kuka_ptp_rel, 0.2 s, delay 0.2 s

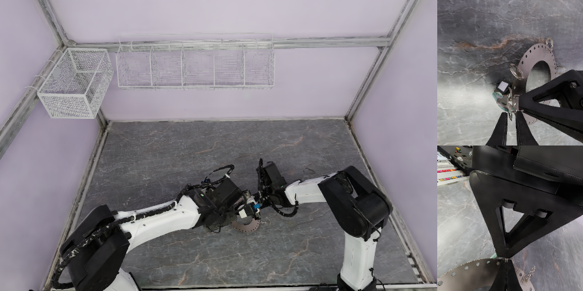R joints 30 113 52 6 -67 -83, 250 16 71, -26 91 -32, 79 39 47, 2. L joints -52 90 57 -34 -7 -68, 230 40 85, 32 -23 -92, 24 -92 31, 9. Camera -119 62 871, 64 -1 -77, -2 -100 0

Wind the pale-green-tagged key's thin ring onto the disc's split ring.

R: GRIP(0.0)
L: PTP_REL {A1 0.00, A2 -0.03, A3 -0.03, A4 0.11, A5 0.07, A6 0.00}
L: GRIP(0.0)
